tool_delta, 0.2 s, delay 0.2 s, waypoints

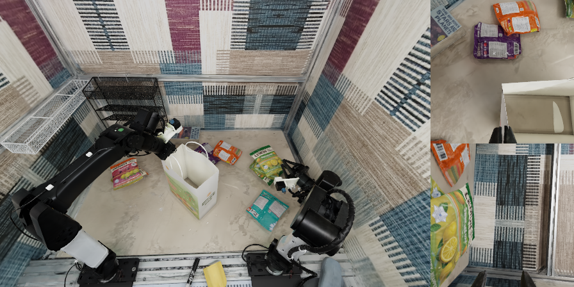R 315 628 460, -49 8 87, -4 -100 7, 29. L -164 542 465, 41 79 46, 74 1 -67, 3. Camera 807, 1 73 68, 100 -1 0

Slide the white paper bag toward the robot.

R500500500500500500501 L508502500498503500498
